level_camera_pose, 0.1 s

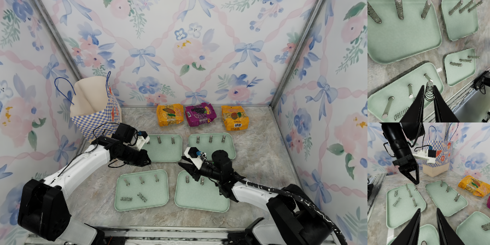R -28 709 383, -87 21 44, 44 -2 90, 30. L -187 744 402, 45 87 18, 87 -39 -31, 17. Camera 878, -3 76 64, 100 3 0
R493677346413521544544498590030 L453686351545587518587461469017

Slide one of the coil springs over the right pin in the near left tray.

R494681344412525541543502590031 L451689349546586521588459476000
